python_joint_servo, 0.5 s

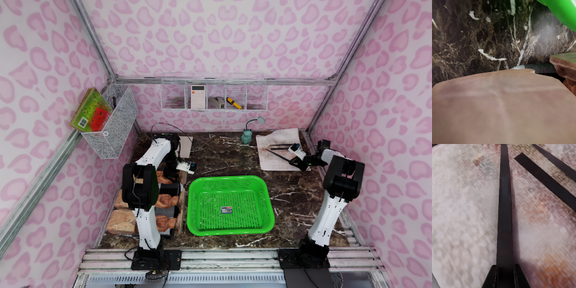R joints -23 128 90 -36 -40 -67, 472 -384 21, 43 51 -74, 76 -65 0, 15. L joints -6 114 95 -77 2 87, 348 259 88, -14 -2 -99, -99 6 13, 53. Camera -119 52 889, 65 0 -76, -1 -100 -1
right.servo_j([-0.400, 2.234, 1.564, -0.625, -0.694, -1.165])
right.gripper.move(0.015)
left.servo_j([-0.102, 1.996, 1.654, -1.351, 0.037, 1.524])
left.gripper.move(0.053)

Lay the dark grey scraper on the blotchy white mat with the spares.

right.servo_j([-0.399, 2.228, 1.563, -0.619, -0.696, -1.161])
right.gripper.move(0.000)
left.servo_j([-0.061, 2.022, 1.546, -1.268, 0.134, 1.524])
left.gripper.move(0.013)
